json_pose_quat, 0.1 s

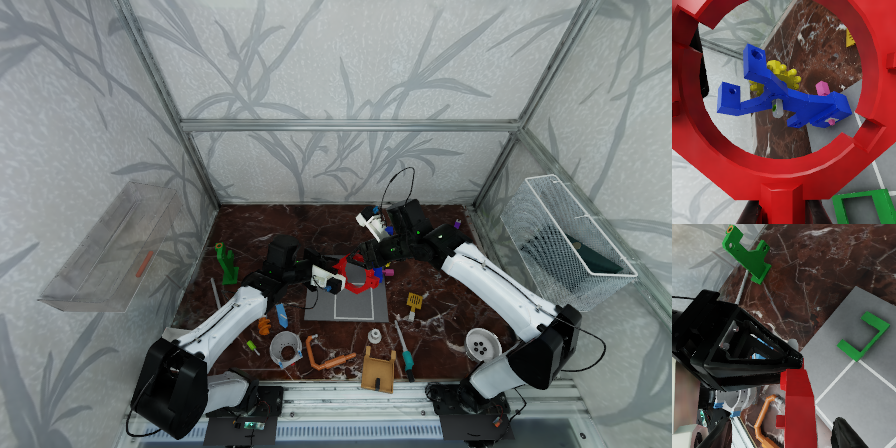R 292 -1 275, 22 73 -65, 60 -63 -50, 58. L 304 60 211, 42 -80 -42, -57 14 -81, 22. Camera -111 61 894, 64 -1 -77, -1 -100 0
{"right": {"position": [0.292, -0.001, 0.275], "rotation": [0.353, -0.873, -0.251, -0.225], "gripper": 0.058}, "left": {"position": [0.304, 0.060, 0.211], "rotation": [0.006, -0.380, 0.754, -0.536], "gripper": 0.022}}

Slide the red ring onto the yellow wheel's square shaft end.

{"right": {"position": [0.299, 0.001, 0.265], "rotation": [0.345, -0.878, -0.247, -0.222]}, "left": {"gripper": 0.000}}
